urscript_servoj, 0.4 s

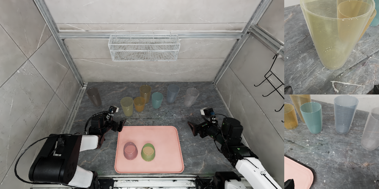R joints 1 46 22 -4 -22 -10, 290 -237 172, 81 38 -44, 42 -91 -1, 92. L joints -4 90 21 38 24 13, 362 212 81, 76 -46 -46, -50 -86 2, 92. Camera -46 64 800, 64 0 -77, 0 -100 0
servoj([0.0204, 0.8014, 0.3794, -0.0670, -0.3767, -0.1829]) # right
rq_move(0) # right
servoj([-0.0667, 1.5656, 0.3726, 0.6654, 0.4240, 0.2249]) # left
rq_move(1) # left

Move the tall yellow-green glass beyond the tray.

servoj([-0.0591, 1.5554, 0.3784, 0.7291, 0.4514, 0.2174]) # left
rq_move(0) # left
